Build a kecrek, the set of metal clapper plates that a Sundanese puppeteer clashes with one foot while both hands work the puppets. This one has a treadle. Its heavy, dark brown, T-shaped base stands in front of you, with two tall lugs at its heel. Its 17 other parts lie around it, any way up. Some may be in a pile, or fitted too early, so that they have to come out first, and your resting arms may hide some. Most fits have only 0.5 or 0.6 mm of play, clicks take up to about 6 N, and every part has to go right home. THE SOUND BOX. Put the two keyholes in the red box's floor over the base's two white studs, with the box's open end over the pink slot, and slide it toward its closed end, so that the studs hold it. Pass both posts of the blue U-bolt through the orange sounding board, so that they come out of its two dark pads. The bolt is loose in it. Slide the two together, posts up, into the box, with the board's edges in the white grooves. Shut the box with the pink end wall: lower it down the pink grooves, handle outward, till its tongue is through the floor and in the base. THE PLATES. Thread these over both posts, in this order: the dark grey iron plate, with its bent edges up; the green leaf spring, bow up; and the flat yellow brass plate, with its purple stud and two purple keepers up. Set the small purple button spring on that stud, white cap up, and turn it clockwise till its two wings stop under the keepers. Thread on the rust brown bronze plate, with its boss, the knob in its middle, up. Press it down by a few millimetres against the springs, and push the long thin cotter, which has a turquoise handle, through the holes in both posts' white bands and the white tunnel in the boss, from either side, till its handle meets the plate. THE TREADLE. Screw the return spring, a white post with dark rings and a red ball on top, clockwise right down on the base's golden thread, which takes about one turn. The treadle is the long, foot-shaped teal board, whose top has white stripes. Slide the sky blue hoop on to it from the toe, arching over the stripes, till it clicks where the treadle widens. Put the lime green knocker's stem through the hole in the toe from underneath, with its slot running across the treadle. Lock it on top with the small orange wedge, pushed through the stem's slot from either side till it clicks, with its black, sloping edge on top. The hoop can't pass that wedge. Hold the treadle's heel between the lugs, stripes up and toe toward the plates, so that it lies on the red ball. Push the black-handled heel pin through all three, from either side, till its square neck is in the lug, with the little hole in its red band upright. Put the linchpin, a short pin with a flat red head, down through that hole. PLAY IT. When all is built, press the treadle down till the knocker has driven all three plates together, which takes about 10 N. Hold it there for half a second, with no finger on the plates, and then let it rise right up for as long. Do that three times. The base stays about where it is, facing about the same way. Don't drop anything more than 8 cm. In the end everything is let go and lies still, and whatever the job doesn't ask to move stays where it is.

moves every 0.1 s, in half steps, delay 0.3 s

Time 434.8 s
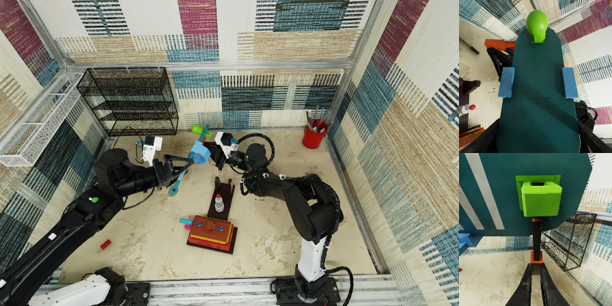C550 R470641380409481536539485591011 L467629347588516546532410469078

R506502502500502500490
R504500501
hold
R501500498
R501500496
R504500498
R507502501
R507502501
R504500501
R503500500
R500500497
R501500498
R503502500
R503502500
R503502500
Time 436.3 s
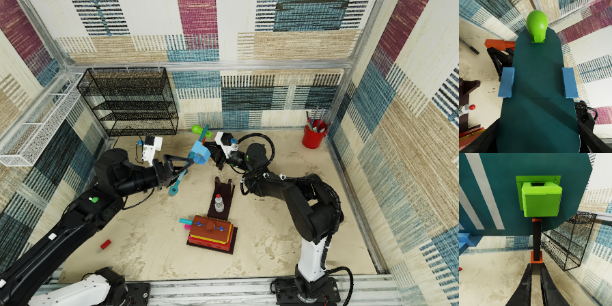C550 R470641380409481536539485591011 L467629347588515546532410469078

hold
R503504500
hold
R503504500
R501504498
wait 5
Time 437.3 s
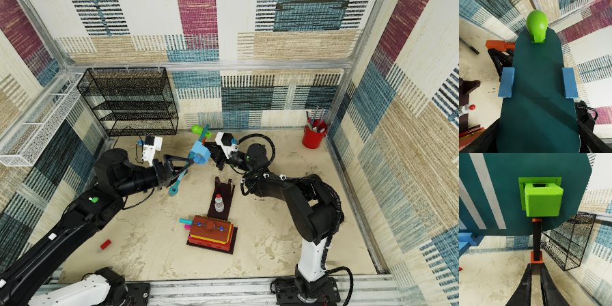C550 R471641380409481536539484591011 L467629347588515546532410469078

R502500501
R502500501503500500490
R502496501
R503494500
R503494500
R503492497
R503492497
R501492498
